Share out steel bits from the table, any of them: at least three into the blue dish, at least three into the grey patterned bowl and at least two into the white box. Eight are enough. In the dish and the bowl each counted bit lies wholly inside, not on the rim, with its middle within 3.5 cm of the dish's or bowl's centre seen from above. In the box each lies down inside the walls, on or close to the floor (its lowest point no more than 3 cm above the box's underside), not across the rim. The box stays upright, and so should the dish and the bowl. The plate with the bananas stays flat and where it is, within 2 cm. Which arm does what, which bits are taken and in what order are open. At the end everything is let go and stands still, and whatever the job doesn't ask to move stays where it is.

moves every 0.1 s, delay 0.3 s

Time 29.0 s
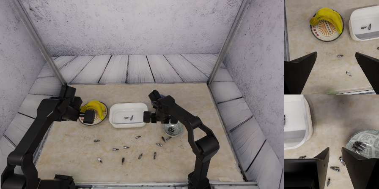C550 R527705365499599516600502496026 L425675358504593537599500488085

R490523443492510500500
R492523453493508500500
R494519472496505501500
R497516485498502501500
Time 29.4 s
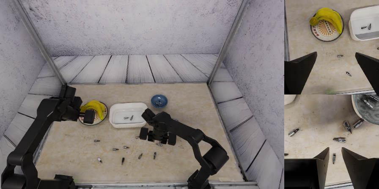C550 R523712339501600503598500480026 L425675358504593537599500488085

R499508496
R500503499
R499500500
hold
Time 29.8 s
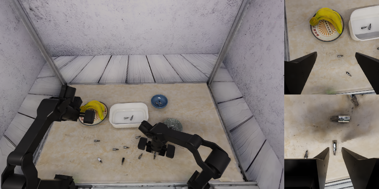C550 R521719328500600498596499473026 L425675358504593537599500488085

R499508500
R499517500
R500513500500500500474
R500504500500500500474
R500499500500500500488
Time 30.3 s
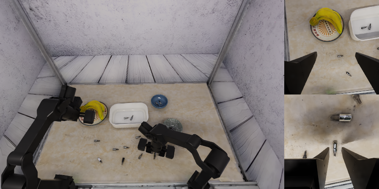C550 R521721328500600498597499474026 L425675358504593537599500488085

R500499500500500500492
R500500500500500500492
R500500500500500500492
hold
